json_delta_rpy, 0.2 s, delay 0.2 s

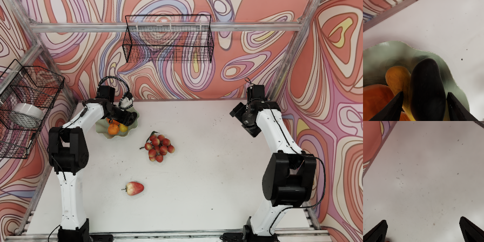R 437 -325 179, 48 -2 -88, -65 -68 -34, 95. L 557 219 81, 44 -30 -85, -53 -85 2, 59. Camera -114 -57 883, 63 0 -78, -1 -100 -1

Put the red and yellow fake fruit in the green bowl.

{"left": {"position": {"x": -32.6, "y": -3.3, "z": 21.4}, "rotation": {"roll": 1.8, "pitch": 0.7, "yaw": -3.5}, "grip": 0.72}}
